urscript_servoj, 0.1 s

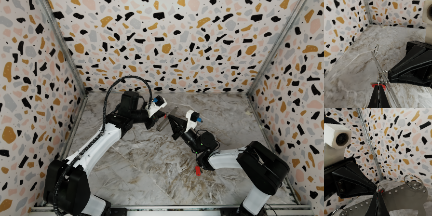R joints 41 102 40 79 -4 22, 348 17 255, 67 69 29, 74 -58 -33, 2. L joints -22 85 70 -16 37 29, 361 54 259, 40 -81 -42, -91 -39 -12, 2. Camera -115 75 875, 64 -2 -77, -1 -100 2
servoj([0.7114, 1.7824, 0.6961, 1.3779, -0.0779, 0.3802]) # right
rq_move(250) # right
servoj([-0.3871, 1.4909, 1.2145, -0.2828, 0.6527, 0.4992]) # left
rq_move(249) # left

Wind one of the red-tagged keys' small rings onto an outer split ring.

servoj([0.7067, 1.7814, 0.6988, 1.3750, -0.0673, 0.3760]) # right
rq_move(255) # right
servoj([-0.3766, 1.4820, 1.2107, -0.2975, 0.6796, 0.5104]) # left
rq_move(255) # left
